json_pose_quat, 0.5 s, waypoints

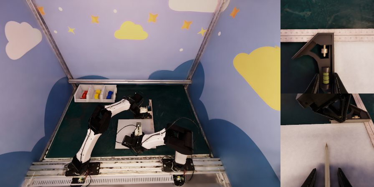R 217 -48 32, 78 -4 -62, -7 -100 -1, 34. L 355 -89 31, -3 -50 -87, -100 3 1, 27. Camera -156 -26 891, 67 -5 -74, -4 -100 3
{"right": {"position": [0.217, -0.048, 0.032], "rotation": [0.008, 0.900, -0.033, 0.435], "gripper": 0.034}, "left": {"position": [0.355, -0.089, 0.031], "rotation": [0.189, 0.673, -0.693, 0.175], "gripper": 0.027}}

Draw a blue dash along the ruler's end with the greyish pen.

{"right": {"position": [0.215, -0.047, 0.021], "rotation": [0.013, 0.903, -0.027, 0.428]}, "left": {"position": [0.354, -0.088, 0.029], "rotation": [0.186, 0.677, -0.689, 0.181], "gripper": 0.000}}
